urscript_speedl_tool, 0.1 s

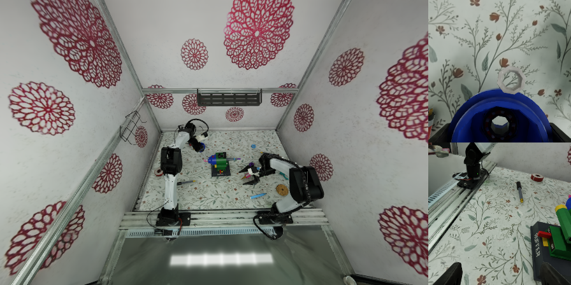R 180 743 339, -94 28 -18, -22 -13 97, 71. L -115 797 634, 39 89 22, 50 0 -87, 84. Camera 878, 0 76 65, 100 0 0

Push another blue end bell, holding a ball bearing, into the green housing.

speedl(in_tool([0.000, 0.000, 0.000, 0.00, 0.00, 0.00]), a=5) # right
rq_move(60) # right
speedl(in_tool([-0.009, 0.155, -0.231, -0.08, 0.56, 0.80]), a=5) # left
rq_move(138) # left
